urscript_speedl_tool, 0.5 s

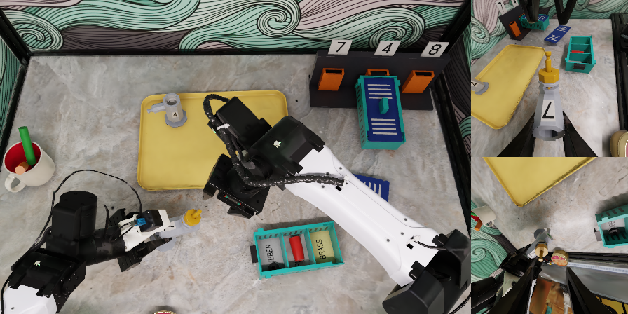R -27 693 239, -44 89 -7, 84 38 -39, 49. L -139 768 206, 74 57 36, 36 11 -92, 36. Camera 901, 0 90 43, 100 0 0

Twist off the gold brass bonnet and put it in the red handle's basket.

speedl(in_tool([-0.016, -0.009, 0.030, -0.01, 0.00, 0.00]), a=5) # right
rq_move(119) # right
speedl(in_tool([0.000, 0.000, 0.000, 0.00, 0.00, 0.00]), a=5) # left
rq_move(255) # left
